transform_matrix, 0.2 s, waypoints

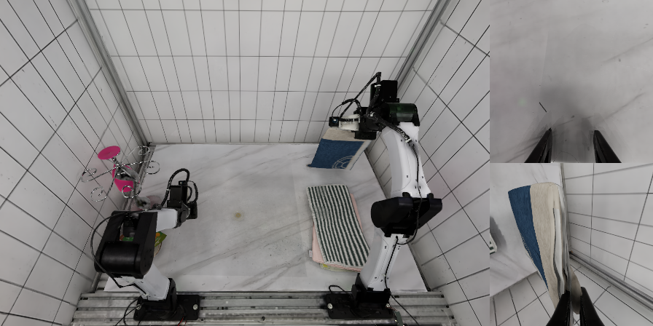R 502 -338 334, 67 -7 -74, 74 -7 67, 9. L 355 295 17, 57 3 -82, 7 -100 1, 38. Camera -126 63 879, 65 -1 -76, -1 -100 0
right matrix: 0.102 0.739 0.666 0.502 0.995 -0.072 -0.072 -0.338 -0.005 0.670 -0.743 0.334; gripper: 0.009
left matrix: 0.816 0.066 0.574 0.355 0.057 -0.998 0.033 0.295 0.575 0.005 -0.818 0.017; gripper: 0.038

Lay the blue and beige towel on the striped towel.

right matrix: 0.101 0.816 0.570 0.443 0.995 -0.079 -0.063 -0.332 -0.006 0.573 -0.819 0.337; gripper: 0.000
left matrix: 0.833 0.064 0.550 0.339 0.044 -0.998 0.049 0.292 0.552 -0.016 -0.834 0.052; gripper: 0.037
